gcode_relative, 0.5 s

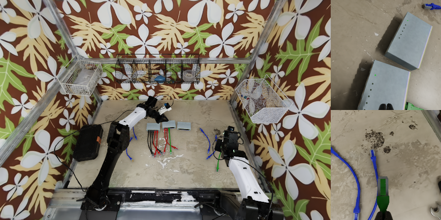R 297 -361 126, 61 -21 -76, -33 -94 0, 6. L 510 -23 66, 9 -73 -68, -90 -35 25, 0. Camera -97 -48 886, 65 4 -76, 4 -100 -2

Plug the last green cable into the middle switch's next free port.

T1 G91 G1 X7.3 Y52.1 Z21.4 A0.0 B-0.2 C3.7 S0.0
T2 G91 G1 X0.1 Y-0.1 Z-4.8
